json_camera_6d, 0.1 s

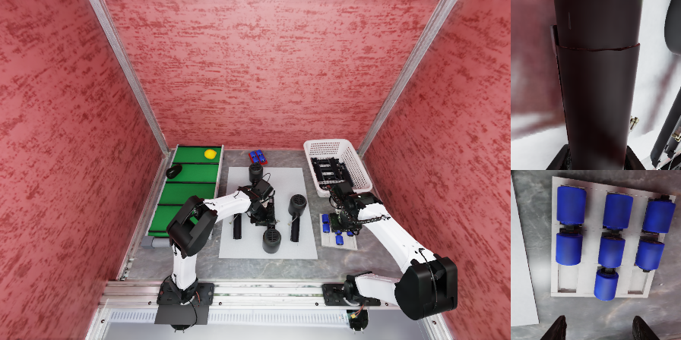R 338 230 818, 14 53 84, 99 -9 -11, 45. L 66 232 901, 46 59 66, 89 -28 -37, 35. Camera 893, 1 -63 -78
{"right": {"position": [0.338, 0.230, 0.818], "rotation": [-0.019, -0.844, 0.535, 0.990, -0.092, -0.110], "gripper": 0.045}, "left": {"position": [0.066, 0.232, 0.901], "rotation": [0.028, -0.757, 0.653, 0.885, -0.284, -0.368], "gripper": 0.035}}

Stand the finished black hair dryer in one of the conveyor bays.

{"right": {"position": [0.361, 0.254, 0.823], "rotation": [0.120, -0.649, 0.751, 0.992, 0.101, -0.072], "gripper": 0.045}, "left": {"position": [0.064, 0.222, 0.885], "rotation": [0.026, -0.745, 0.667, 0.888, -0.289, -0.357], "gripper": 0.000}}
